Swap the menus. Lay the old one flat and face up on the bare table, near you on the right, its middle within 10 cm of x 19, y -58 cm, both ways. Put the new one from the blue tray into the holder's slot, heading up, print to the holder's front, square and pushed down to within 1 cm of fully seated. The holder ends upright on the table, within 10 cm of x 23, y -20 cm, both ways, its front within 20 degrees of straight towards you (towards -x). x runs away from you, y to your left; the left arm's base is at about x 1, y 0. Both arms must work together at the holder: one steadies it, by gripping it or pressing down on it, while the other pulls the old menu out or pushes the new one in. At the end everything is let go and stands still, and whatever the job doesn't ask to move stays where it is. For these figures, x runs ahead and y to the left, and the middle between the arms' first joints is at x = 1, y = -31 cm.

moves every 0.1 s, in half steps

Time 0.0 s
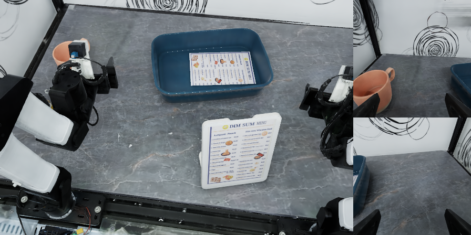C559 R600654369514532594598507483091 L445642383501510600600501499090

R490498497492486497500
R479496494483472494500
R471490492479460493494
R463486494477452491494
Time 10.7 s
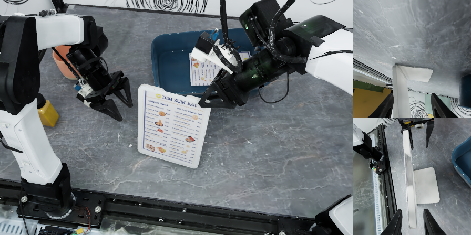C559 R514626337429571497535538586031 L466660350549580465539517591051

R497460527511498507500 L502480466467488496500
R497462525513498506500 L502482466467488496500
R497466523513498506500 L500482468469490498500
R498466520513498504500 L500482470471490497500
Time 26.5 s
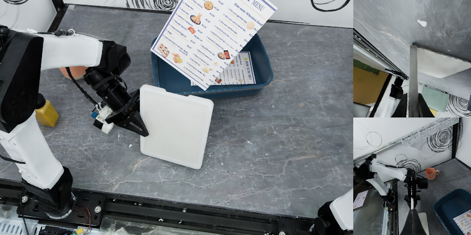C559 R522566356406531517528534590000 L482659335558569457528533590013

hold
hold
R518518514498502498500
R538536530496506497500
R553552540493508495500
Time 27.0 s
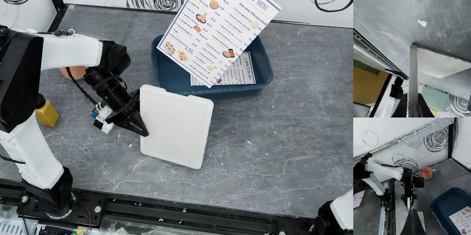C559 R525568358407532520530533589000 L482659335558569457528533590013

R554566530485506496500
R548574516481502496500
R543580507477498497500
R542578495476498499500
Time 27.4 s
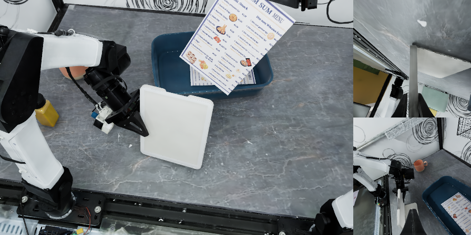C559 R535578363410537525538536585000 L482659335558569457528533590013

R539578487474496501500
R538582483472498503500
R537576475472498503500
R539572471474500505500
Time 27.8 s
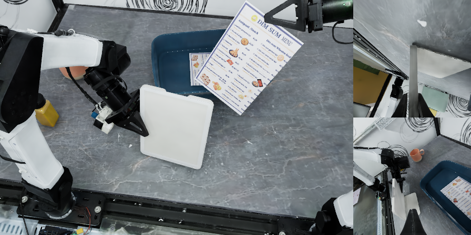C559 R544594363412543522542547578001 L482659335558569457528533590013

R536564467477500507500
R536562465479500507500
R536558465481500506500
R536556467481502508500
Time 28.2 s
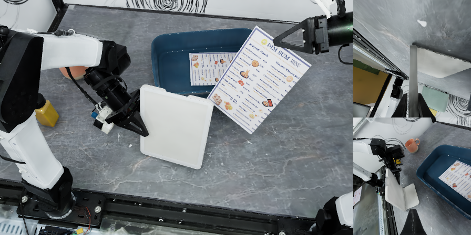C559 R552607361414546520545554571001 L482659335558569457528533590013

R536558465481502508500
R534560466481504508500
R532558466481504508500
R532560468481504508500
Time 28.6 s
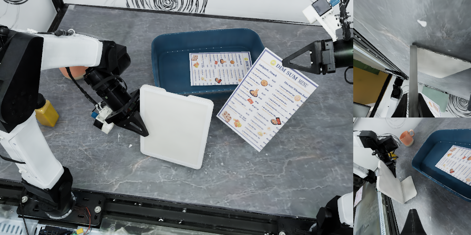C559 R559618357414548520548560564001 L482659335558569457528533590013

R532562468481504508500
R530562468479504509500
R530570468477504509500
R530572468475504509500
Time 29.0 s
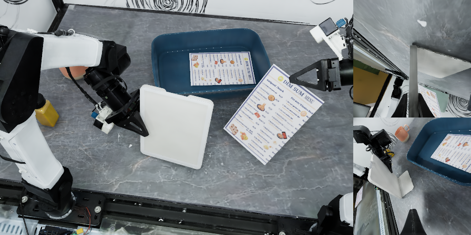C559 R566628353414547520549564559001 L482659335558569457528533590013

R523560471477504507500
R519552472479504507500
R515544472483502506500
R515542476483502506500
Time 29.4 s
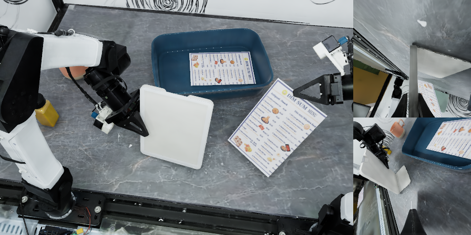C559 R570636350415548520550568554001 L482659335558569457528533590013

R510536481483502506500
R506530481485502506500
R504524481485502506500
R506522483485502506500
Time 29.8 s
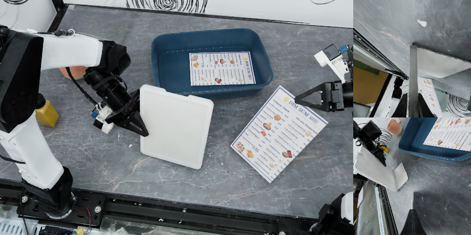C559 R572640348415549520551569551001 L482659335558569457528533590013

R504522483485502506500
R504522483485502508500
R502524482485500506500
R502524484487500506500
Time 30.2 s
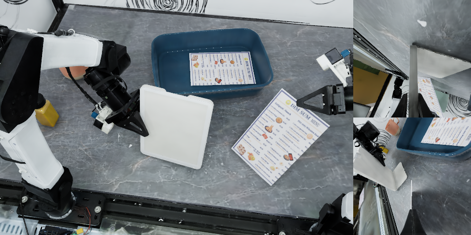C559 R573642348415548520552571549000 L482659335558569457528533590013

R500518486489498505500
R498516486489498505500
R497512488491498505500
R495510489492498503500
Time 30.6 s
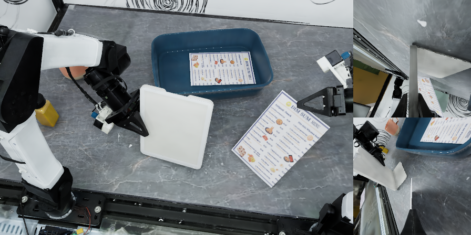C559 R574643347415548520552571547000 L482659335558569457528533590013

R495510489492496503500
R495510489492496503500
R497508490492498503500
R497506492492498503500
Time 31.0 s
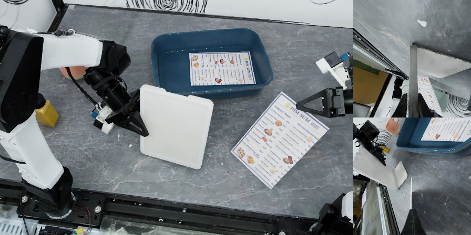C559 R573644347414547519550573547000 L482659335558569457528533590013

R497504492
R497502494
R500500496
hold
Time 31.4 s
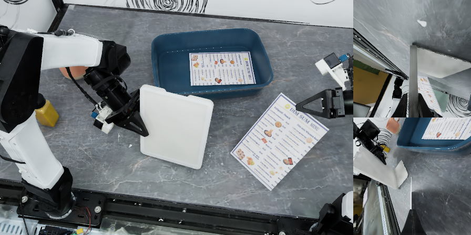C559 R573644346414547518550574546000 L482659335558569457528533590013

hold
hold
hold
hold
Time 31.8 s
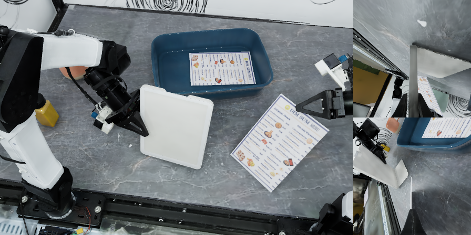C559 R573644346414547517549574546000 L482659335558569457528533590013

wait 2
R500500502
R500500500500500498500
R502506502500498496514
R502512502499494494508
R507524507497492490507
R508530515497488490500
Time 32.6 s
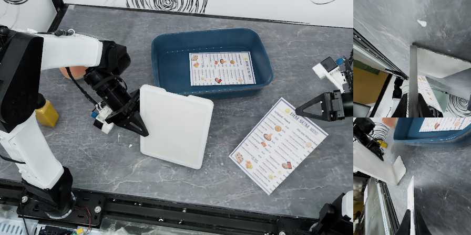C559 R574648345415551513551574543009 L482659335558569457528533590013

R511536521497484488506 L496502499500500502514
R513540523497482488505 L494502499500500502509
R517544522497482488507 L491500495498502502528
R519548522496480486505 L505482489493500491519
